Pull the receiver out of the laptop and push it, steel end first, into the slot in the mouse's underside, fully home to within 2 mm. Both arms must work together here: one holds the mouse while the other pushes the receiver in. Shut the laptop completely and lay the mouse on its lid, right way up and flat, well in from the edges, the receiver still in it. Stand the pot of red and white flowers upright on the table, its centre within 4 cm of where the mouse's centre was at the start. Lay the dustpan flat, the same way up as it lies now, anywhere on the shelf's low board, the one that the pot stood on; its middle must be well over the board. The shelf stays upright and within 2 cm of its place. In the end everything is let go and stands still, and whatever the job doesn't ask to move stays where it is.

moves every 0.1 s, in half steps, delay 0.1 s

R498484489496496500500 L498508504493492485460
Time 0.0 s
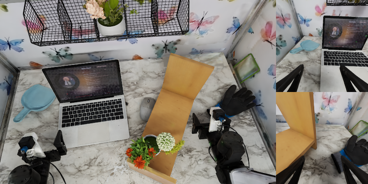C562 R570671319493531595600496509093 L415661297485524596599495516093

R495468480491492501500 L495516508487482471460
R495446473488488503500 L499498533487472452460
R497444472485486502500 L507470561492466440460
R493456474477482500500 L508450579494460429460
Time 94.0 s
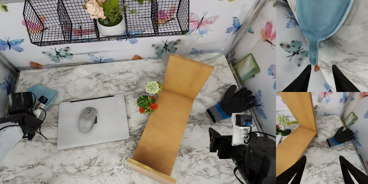C562 R572646294497558581600500503085 L379680313444579524572561467054

L492458526519500500500
L497462523516500500500
L502470515513502499500
L503474510511502498500
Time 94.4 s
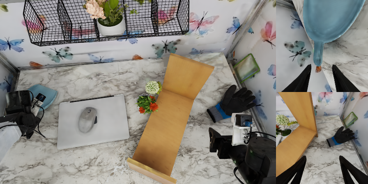C562 R572646294497558581600500503085 L378677315443578527572563470054

L501482506506500499500
L501494502
L501504497
L501508495
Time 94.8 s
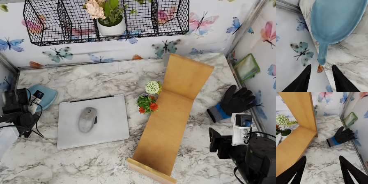C562 R572646294497558581600500503085 L378673317443576531572564473054

L501508495
L501508495
L501508495
L501508495
L501506497
L501506497
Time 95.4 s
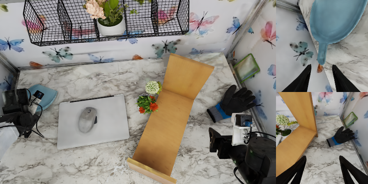C562 R572646294497558581600500503085 L378673317444577530572564473054

L499506498
L500504500
L500504500
L500504500
hold
L490512506501502502500
L482520513
L470536516
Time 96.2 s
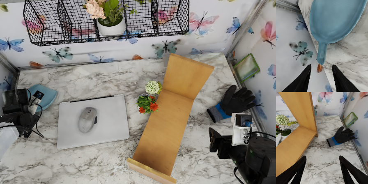C562 R572646294497558581600500503085 L378674317443577530572564473054

L462548518
L464546522
L468536524
L476524526504506500500
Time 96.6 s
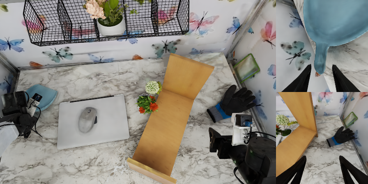C562 R572646294497558581600500503085 L372682317443578527573563472054

L482516525505506501500
L489508521504504502500
L495506515
L497504514
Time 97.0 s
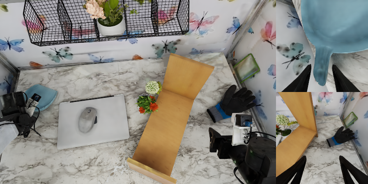C562 R572646294497558581600500503085 L370684319443577528573563473054

L498502513
L499502510
L499504510
L500504507
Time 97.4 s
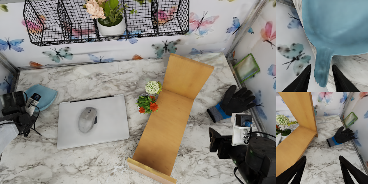C562 R572646294497558581600500503085 L370684319443577529572564473054

L500502504
hold
hold
hold
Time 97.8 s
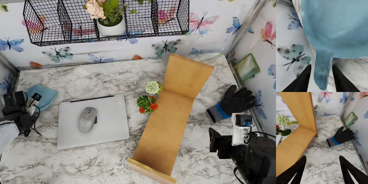C562 R572646294497558581600500503085 L369685320443577530572564472054

hold
hold
L500500500501502497460
L500500500501502497460
L500500500500500500464
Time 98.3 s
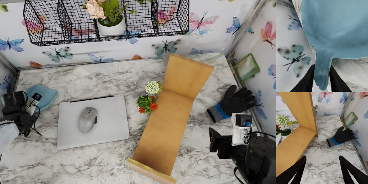C562 R572646294497558581600500503085 L370685320444577530572564472030

L499498498500500500471
L499498498500498500472
L499498498500498500472
L510474497
L520450495503496501490
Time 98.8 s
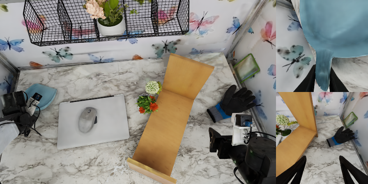C562 R572646294497558581600500503085 L370685320444577530572563471030

L541424499504498500490
L558398500507500500490
L586376504512506500490
L604368498512512500490
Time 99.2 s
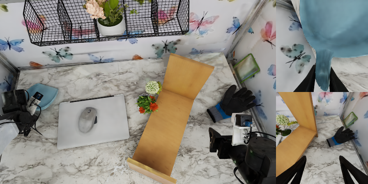C562 R572646294497558581600500503085 L375679319445578530573562470030

L621372483511516498490
L631380473507520496490
R512494488501506502500 L638388466506522494490
R523488477503512501500 L642398461506524494490
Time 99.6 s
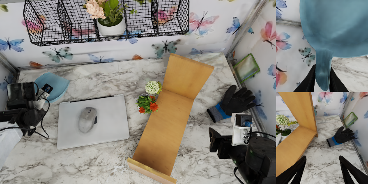C562 R573646294497558581600500503085 L394660320450576541569564466030

R538486466503518501500 L646408459505524492490
R546492460500524500500 L646412459506524491490
R550498463496526500500 L649420457506522491490
R550504463493526500500 L651426453508522490490
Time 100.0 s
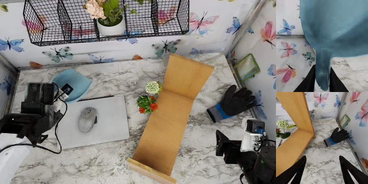C562 R578642289504554584600502495085 L422645316461577552564562455030

R542508472493522500500 L655446451506522491490
R533506480493518500500 L654460449504522495490
R519504489495512499500 L653460448507520496490
R512500493497508499500 L651452449509520495490
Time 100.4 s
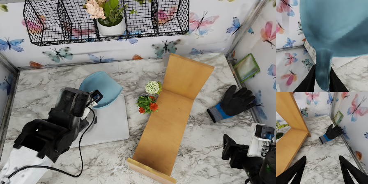C562 R582643286510557582599501487085 L447640310473577557558561446030

R510496497500506500500 L650446451510518494490
R508494498 L648446455510518494490
R506494499 L648460460508518498490
R504494500 L645476462504520500490
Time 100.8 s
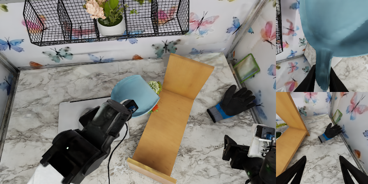C562 R583644286511558581599501485085 L479631303489575566551561439030

R504494500 L640494476502520503490
R503494498 L633504488501518506490
R502496499 L620520505501514509490
L609536511499510510490
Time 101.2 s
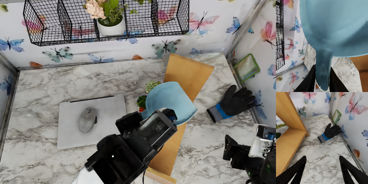C562 R584643285513557581599501484085 L502631300498574567543561433030

L580554508498504513490
L556564504498500515490
L525572494496496516490
L512572493497494518490
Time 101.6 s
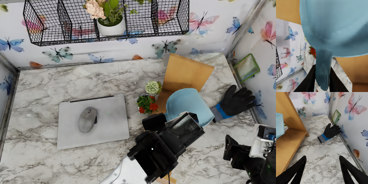C562 R584643285513557581599501484085 L517643302496577564535561429030

L502556492499494514490
L499548491500494512490
L498534492501496509490
L500520496501496506490
